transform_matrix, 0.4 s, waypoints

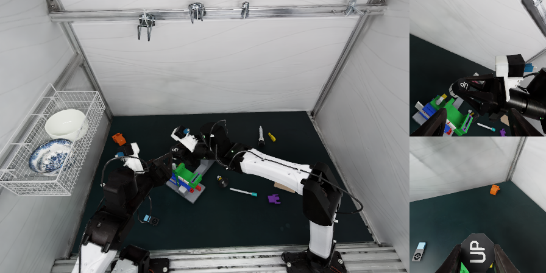R 340 169 239, 34 86 -39, 93 -35 4, 36. L 250 208 315, 90 -36 -23, -16 -78 61, 75. Camera -129 82 875, 64 -2 -77, -4 -100 -1
right matrix: 0.108 0.935 0.338 0.340 0.379 -0.353 0.855 0.169 0.919 0.036 -0.393 0.239; gripper: 0.036
left matrix: 0.398 -0.161 0.903 0.250 0.510 -0.779 -0.364 0.208 0.762 0.605 -0.228 0.315; gripper: 0.075

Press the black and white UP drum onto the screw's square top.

right matrix: 0.179 0.917 0.357 0.344 0.433 -0.399 0.808 0.184 0.883 0.010 -0.469 0.208; gripper: 0.023
left matrix: 0.408 -0.034 0.912 0.242 0.319 -0.931 -0.177 0.237 0.856 0.363 -0.369 0.300
